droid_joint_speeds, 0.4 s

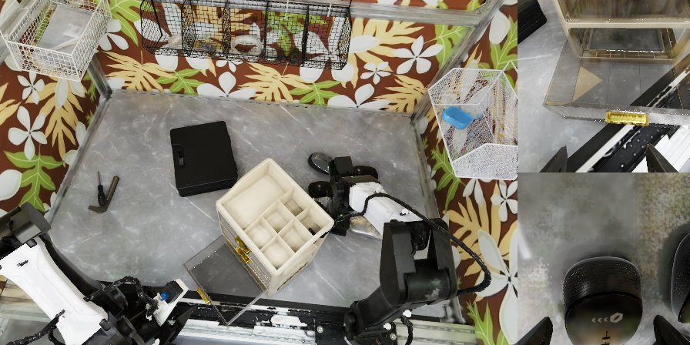R joints 11 94 55 -42 1 -74, 296 -248 29, 14 0 -99, 99 -10 14, 79. L joints -130 61 28 -60 -55 -92, 26 123 92, 64 -50 -59, -64 -77 -5, 66. Camera -91 -46 887, 52 2 -86, 9 -100 3

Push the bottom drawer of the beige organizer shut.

[0.00, -0.07, 0.21, -0.28, 0.00, 0.00, 0.16, 0.00, -0.01, -0.16, 0.33, -0.06, 0.16, 0.30]
